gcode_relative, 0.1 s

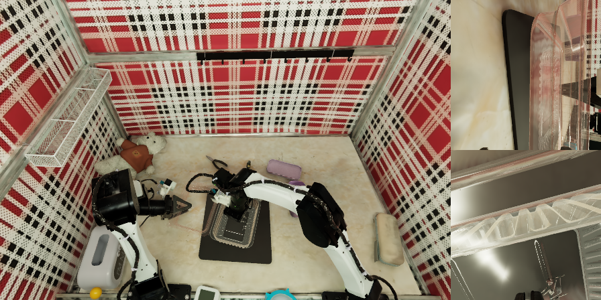R 276 65 41, 3 5 -100, 88 -47 0, 5. L 295 261 49, 21 -90 -39, -9 -41 91, 47. Camera -148 64 899, 66 5 -75, 5 -100 -3

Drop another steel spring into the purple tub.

T1 G91 G1 X0.1 Y-0.1 Z-0.9 A-0.3 B0.0 C0.0 S3.5
T2 G91 G1 X0.0 Y0.0 Z0.0 A0.0 B0.0 C0.0 S47.9
